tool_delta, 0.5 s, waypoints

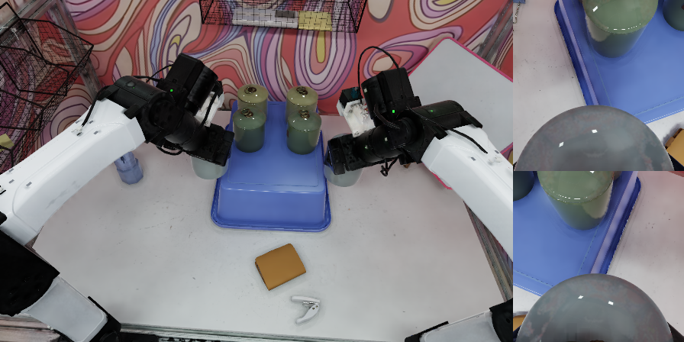R 190 499 458, -18 83 53, 94 -1 33, 80. L -98 490 471, 20 85 49, 92 1 -38, 80. Camera 736, 0 77 64, 100 0 0

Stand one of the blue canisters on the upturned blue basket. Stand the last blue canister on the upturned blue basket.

R571451495513502481486 L556553525498505501486
